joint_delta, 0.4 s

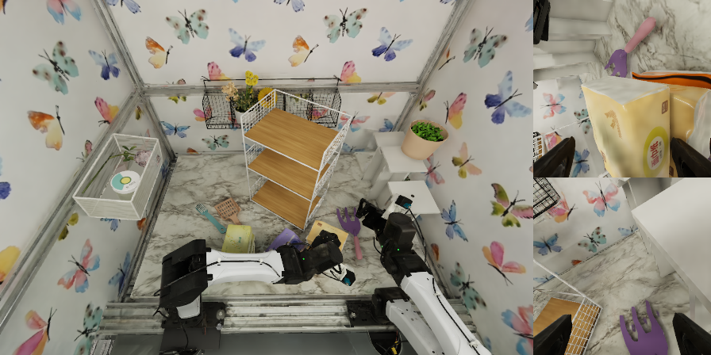R joints 3 39 22 -1 10 29, 296 -318 196, 94 -11 -32, -25 -88 -41, 89. L joints -79 99 68 -11 -27 67, 172 -137 161, 58 -56 -60, -43 41 -80, 81. Camera -118 60 878, 63 0 -77, -1 -100 -1

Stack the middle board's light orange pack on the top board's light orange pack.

L459401528348470493493
